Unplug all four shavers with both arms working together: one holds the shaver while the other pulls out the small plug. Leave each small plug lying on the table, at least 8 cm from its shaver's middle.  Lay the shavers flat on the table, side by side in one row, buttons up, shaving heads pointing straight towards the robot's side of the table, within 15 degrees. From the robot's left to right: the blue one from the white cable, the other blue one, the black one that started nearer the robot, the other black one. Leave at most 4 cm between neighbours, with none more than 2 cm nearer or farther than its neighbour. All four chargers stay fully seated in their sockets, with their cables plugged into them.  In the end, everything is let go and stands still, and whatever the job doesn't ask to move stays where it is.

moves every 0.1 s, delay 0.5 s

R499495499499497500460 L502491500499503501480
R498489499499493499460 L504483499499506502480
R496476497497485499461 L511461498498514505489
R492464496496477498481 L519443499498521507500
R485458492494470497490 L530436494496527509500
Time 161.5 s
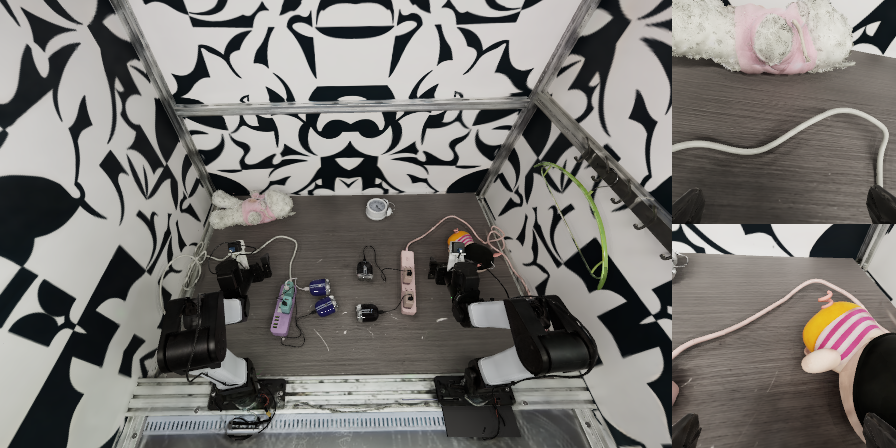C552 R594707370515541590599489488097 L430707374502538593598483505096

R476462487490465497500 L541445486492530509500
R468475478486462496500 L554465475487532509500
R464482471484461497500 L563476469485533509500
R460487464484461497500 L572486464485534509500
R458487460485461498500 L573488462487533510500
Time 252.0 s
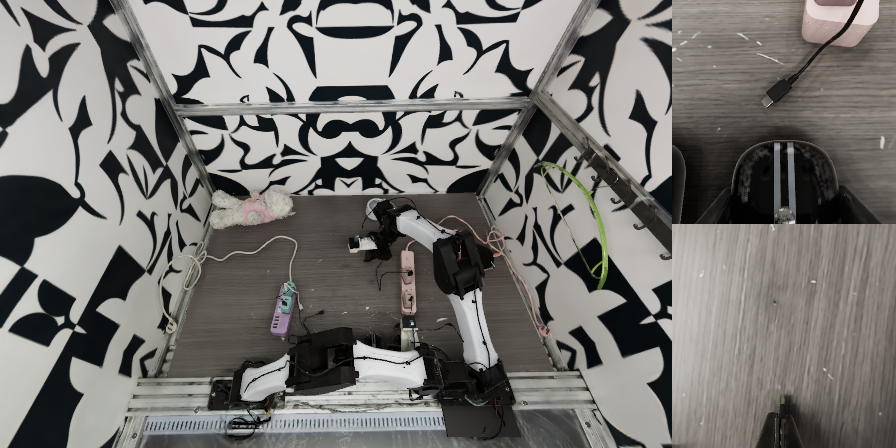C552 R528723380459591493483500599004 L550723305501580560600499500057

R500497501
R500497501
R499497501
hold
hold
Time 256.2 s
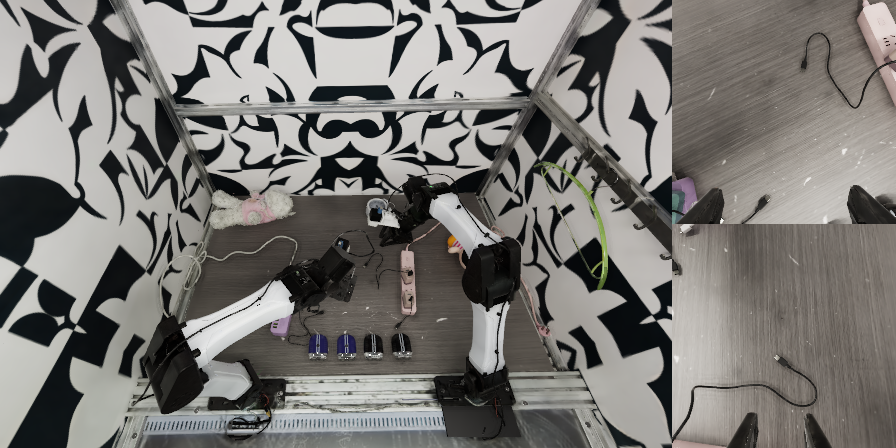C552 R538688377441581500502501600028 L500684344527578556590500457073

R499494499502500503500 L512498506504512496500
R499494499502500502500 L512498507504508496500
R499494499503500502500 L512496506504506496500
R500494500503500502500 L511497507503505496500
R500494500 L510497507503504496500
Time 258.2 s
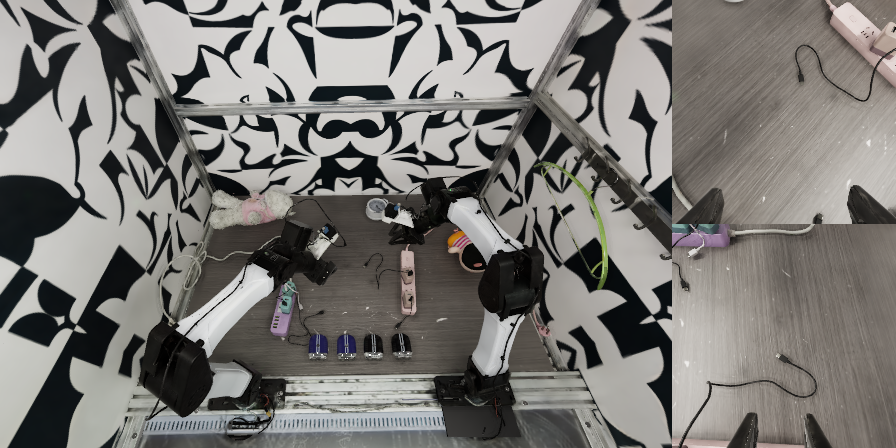C552 R543682375433574506508500600028 L493683354548574547570499429073

hold
hold
hold
hold
hold
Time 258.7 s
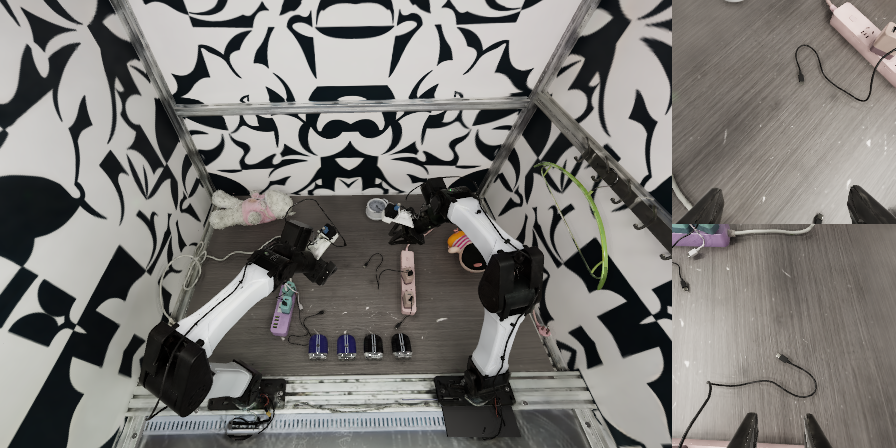C552 R543682375433574506508500600028 L493683354548574547570499429073

hold
hold
hold
hold
hold
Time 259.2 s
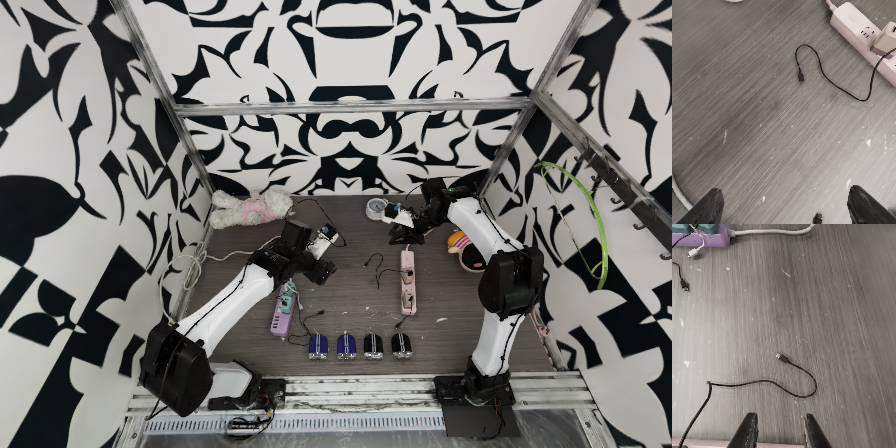C552 R543682375433574506508500600028 L493683354548574547570499429073

done
